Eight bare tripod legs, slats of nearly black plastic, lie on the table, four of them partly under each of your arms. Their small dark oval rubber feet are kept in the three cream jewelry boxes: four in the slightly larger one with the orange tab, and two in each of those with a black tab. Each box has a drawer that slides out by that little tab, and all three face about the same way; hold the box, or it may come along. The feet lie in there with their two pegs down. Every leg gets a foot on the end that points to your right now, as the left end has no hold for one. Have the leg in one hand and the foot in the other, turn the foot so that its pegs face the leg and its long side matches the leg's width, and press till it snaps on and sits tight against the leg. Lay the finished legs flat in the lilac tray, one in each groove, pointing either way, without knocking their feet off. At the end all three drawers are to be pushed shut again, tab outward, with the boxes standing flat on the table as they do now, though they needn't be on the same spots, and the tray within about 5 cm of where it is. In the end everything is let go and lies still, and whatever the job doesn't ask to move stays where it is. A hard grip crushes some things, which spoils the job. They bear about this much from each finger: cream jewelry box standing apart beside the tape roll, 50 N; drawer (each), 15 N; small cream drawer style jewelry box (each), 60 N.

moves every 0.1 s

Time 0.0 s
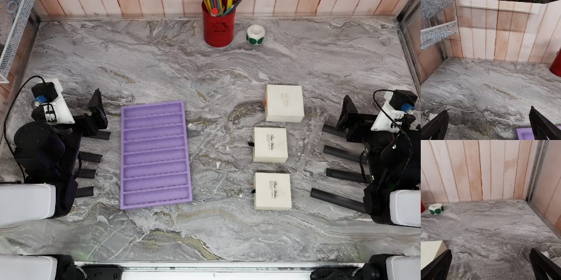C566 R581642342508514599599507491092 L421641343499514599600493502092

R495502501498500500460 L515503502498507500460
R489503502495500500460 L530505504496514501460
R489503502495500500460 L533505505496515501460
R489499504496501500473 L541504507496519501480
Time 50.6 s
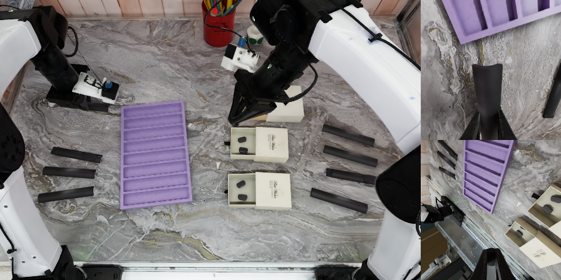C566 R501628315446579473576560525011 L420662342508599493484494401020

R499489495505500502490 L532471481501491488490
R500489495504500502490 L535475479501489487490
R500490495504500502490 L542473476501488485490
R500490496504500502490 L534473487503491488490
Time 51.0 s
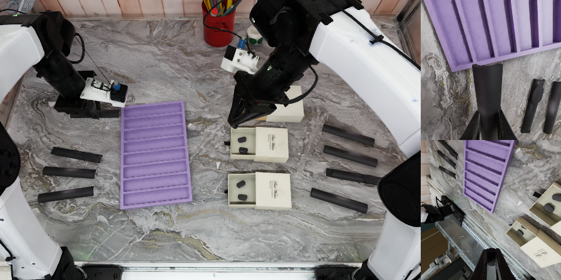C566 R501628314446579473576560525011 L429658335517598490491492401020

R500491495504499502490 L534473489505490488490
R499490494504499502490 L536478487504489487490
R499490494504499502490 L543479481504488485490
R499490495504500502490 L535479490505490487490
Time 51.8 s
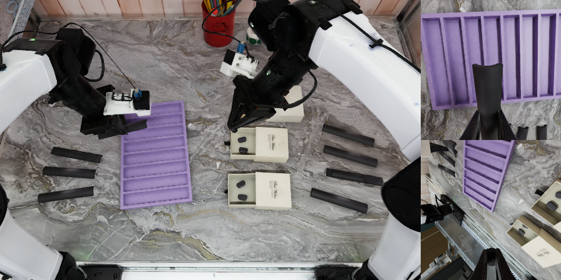C566 R501629312446579472576560525011 L449654322536593494506491401020

R499490495505500502490 L536478493507490486490
R499490495505500502490 L537479493508489485490
R499491495504500502490 L543479487507488483490
R499491496504500502490 L536477494507491486490
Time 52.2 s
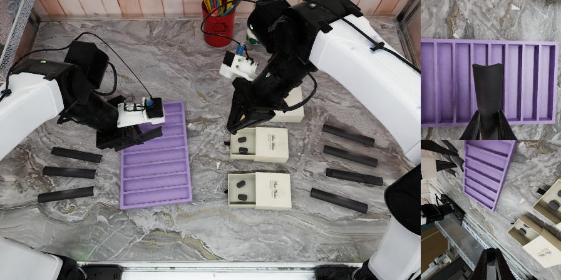C566 R500629311446579473576560525011 L459653316544590499513492401020

R500491496504500502490 L536476496508489485490
R500491495504500502490 L538478496508488484490
R500491494504499502490 L543480488507487482490
R499490495505499502490 L536477495507491484490
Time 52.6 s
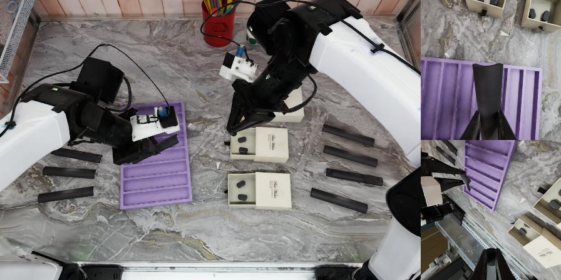C566 R500629310446579472576560525011 L468652310550587504520493402020

R499491495504500502490 L536477499508490484490
R499491495504500502490 L538479498509489484490
R500491495504500502490 L543482490509488483490
R500491495504500502490 L544480491510488483490
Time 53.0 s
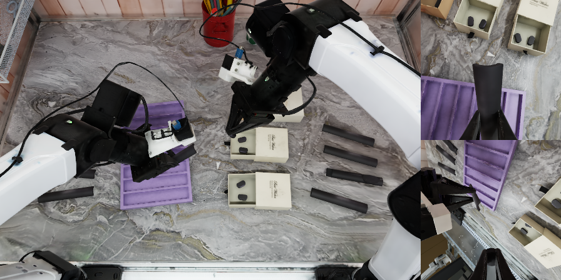C566 R500629309446579472576560525011 L480652302559580510527492404020

R500491495504500502490 L539479500511487484490
R499491496505500502490 L533479506511487485490
R499491497505500502490 L524479511510489488490
R500491497504500502490 L520478512509490488490
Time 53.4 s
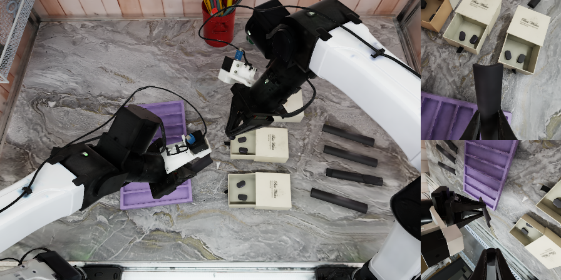C566 R499629309446579473575560526010 L488653298563576517534493406020

R500491497504500502490 L519477512509491489490
R501491497504500502490 L517478509509493490490
R499494496504500502490 L513478509509495491490
R497500497503500501490 L508477512508495492490
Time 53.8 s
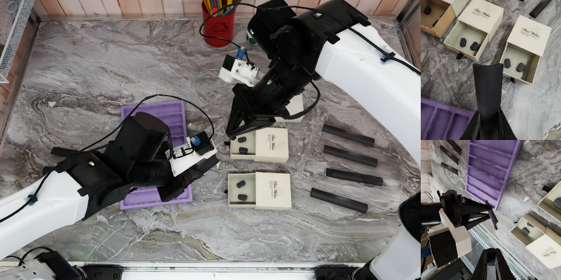C566 R500627307444579475574561527010 L491653298565573521538493408020

R495506497 L506478512508496493490
R495509499 L506478511507498493490
R495509500 L506479510507498493490
R496508500 L506479509507499493490
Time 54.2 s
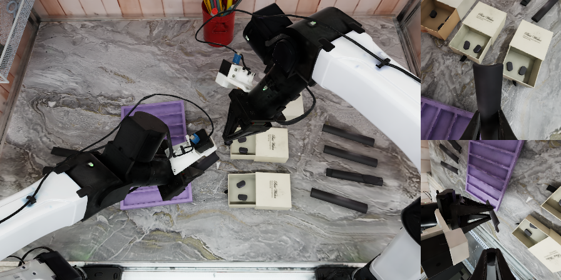C566 R498629306444579475574561527010 L492651299566571524540494408020

R497506501 L505482508506499494490
R499503501 L503488505504499496490
R500501502 L502495503
hold
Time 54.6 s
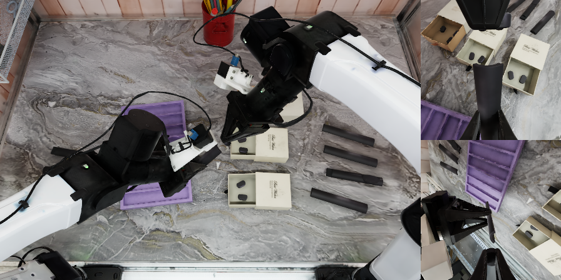C566 R497630306444579475574561527010 L493647301569567527540496408020

hold
hold
hold
R500504501
